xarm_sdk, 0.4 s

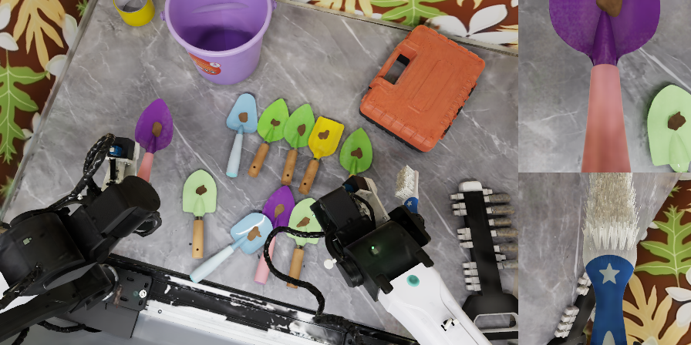R 252 -239 158, 49 -60 -63, 54 -36 76, 22. L 195 239 150, 54 11 -84, 15 -99 -3, 25. Camera 146 3 756, 21 6 -98, 25 -97 0
right.set_servo_cartesian([252.0, -239.2, 157.8, 129.6, 8.5, 46.0])
right.set_gripper_position(196)
left.set_servo_cartesian([194.8, 239.2, 150.0, -177.8, -33.0, 7.4])
left.set_gripper_position(225)

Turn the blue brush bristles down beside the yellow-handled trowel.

right.set_servo_cartesian([246.2, -247.7, 168.7, 128.7, 31.5, 57.0])
right.set_gripper_position(0)
left.set_servo_cartesian([195.0, 239.1, 150.3, -177.7, -33.0, 7.4])
left.set_gripper_position(0)
